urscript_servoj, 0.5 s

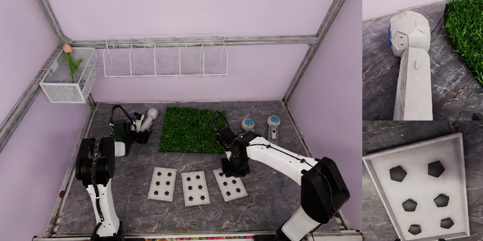R joints 34 96 69 -64 0 32, 245 -144 77, -1 0 -100, 0 -100 0, 32. L joints 2 121 61 29 27 14, 527 249 41, 78 -42 -46, -46 -89 2, 74. Camera -120 67 878, 64 -1 -77, -2 -100 -1
servoj([0.5867, 1.6704, 1.2076, -1.1122, 0.0036, 0.5620]) # right
rq_move(168) # right
servoj([0.0324, 2.1058, 1.0628, 0.5101, 0.4660, 0.2362]) # left
rq_move(52) # left

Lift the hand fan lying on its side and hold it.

servoj([0.5901, 1.7778, 1.2693, -1.0388, 0.0068, 0.5475]) # right
rq_move(170) # right
servoj([-0.0187, 2.0759, 1.0154, 0.5550, 0.4315, 0.2142]) # left
rq_move(55) # left
